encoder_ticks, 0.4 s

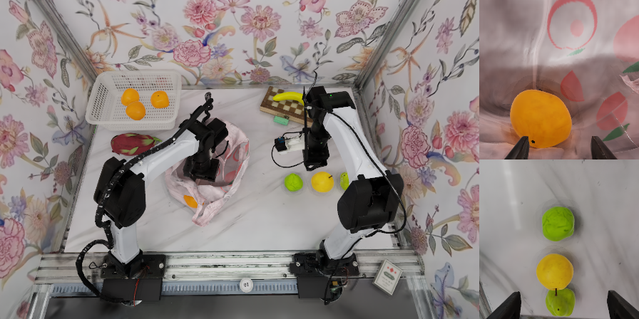R joints 9 101 95 -88 -2 -81, 298 -251 181, -7 3 -100, 100 -1 -7, 73. L joints -38 113 92 -77 2 -27, 264 89 97, -13 6 -99, -19 -98 -4, 54. Camera -89 -37 931, 46 0 -89, -1 -100 -1
2146,3194,3131,1050,2020,1132,73,1612,3339,3100,1176,2072,1744,54

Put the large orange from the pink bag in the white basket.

2146,3194,3131,1050,2018,1132,74,1615,3346,3102,1167,2072,1746,54
